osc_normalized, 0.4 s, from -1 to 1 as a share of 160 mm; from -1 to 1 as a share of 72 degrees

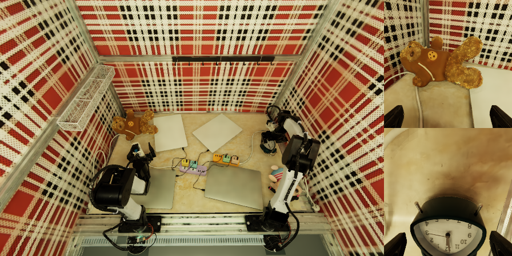R 438 -443 64, 13 1 -99, 6 -100 0, 93. L 356 344 138, 95 30 -5, 30 -95 7, 93. Camera -123 57 890, 63 0 -77, -1 -100 0

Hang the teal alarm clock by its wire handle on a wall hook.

[0.011, 0.001, -0.053, 0.000, 0.000, 0.000, -1.00, 0.000, 0.000, 0.000, 0.000, 0.000, 0.000, -1.00]
